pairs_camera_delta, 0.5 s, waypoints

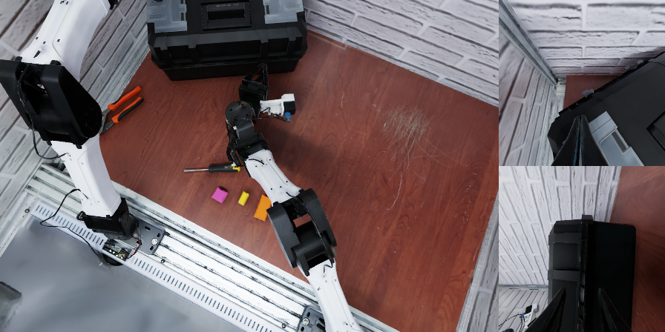R 34 -247 721, 33 -92 23, 2 25 97, 43. L -211 -465 669, 34 -53 78, 90 43 -10, 0. Camera 754, -1 -22 -97

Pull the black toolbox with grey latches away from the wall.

R: position x=+7 y=-33 z=+7 rotation rx=+0.0 ry=-1.1 rz=-3.1 grip=+1 | L: position x=+2 y=-8 z=+27 rotation rx=+0.3 ry=+0.5 rz=-0.6
